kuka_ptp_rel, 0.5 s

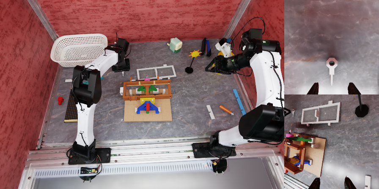R joints -13 84 87 -76 -32 -10, 309 -285 243, 37 44 -82, 11 -90 -43, 30. L joints -20 129 106 -48 -8 -23, 490 145 51, 35 1 -94, 6 -100 1, 39. Camera -133 34 831, 49 0 -87, -5 -100 -2

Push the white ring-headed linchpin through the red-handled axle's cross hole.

R: GRIP(31.0)
L: PTP_REL {A1 0.27, A2 1.28, A3 -1.93, A4 2.80, A5 0.20, A6 -0.05}
L: GRIP(38.8)
